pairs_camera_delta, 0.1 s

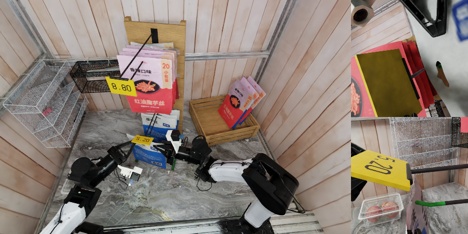R -79 118 705, -96 -26 12, 27 -66 70, 3. L -165 101 656, 67 -61 42, -27 32 91, 2. Camera 858, -1 -66 -75

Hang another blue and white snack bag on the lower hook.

R: position x=+6 y=-3 z=+8 rotation rx=-0.3 ry=+1.5 rz=+0.7 grip=-3 | L: position x=+0 y=+0 z=+0 rotation rx=+0.1 ry=+0.0 rz=+0.0 grip=-1
